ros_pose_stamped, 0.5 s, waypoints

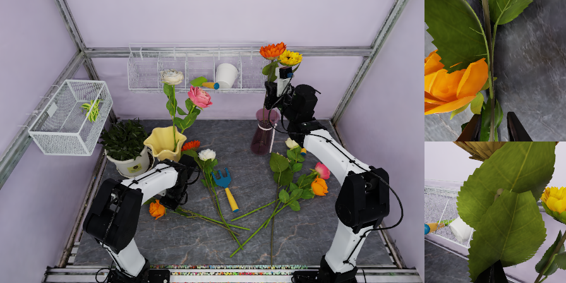R 565 -131 367, 92 40 2, 40 -92 1, 2. L 264 220 40, 8 21 -98, 93 -37 -1, 26. Camera -139 64 889, 64 0 -77, 0 -100 0
right_pose: {position: {x: 0.5649, y: -0.1309, z: 0.3674}, orientation: {x: -0.686, y: -0.146, z: -0.699, w: 0.141}}
right_gripper: {position: 0.0019}
left_pose: {position: {x: 0.2636, y: 0.2202, z: 0.0399}, orientation: {x: -0.823, y: -0.557, z: -0.090, w: 0.064}}
left_gripper: {position: 0.0259}

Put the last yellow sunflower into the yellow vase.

right_pose: {position: {x: 0.5661, y: -0.1299, z: 0.3630}, orientation: {x: -0.685, y: -0.148, z: -0.699, w: 0.141}}
right_gripper: {position: 0.0000}
left_pose: {position: {x: 0.2618, y: 0.2188, z: 0.0335}, orientation: {x: -0.825, y: -0.555, z: -0.083, w: 0.062}}
left_gripper: {position: 0.0263}
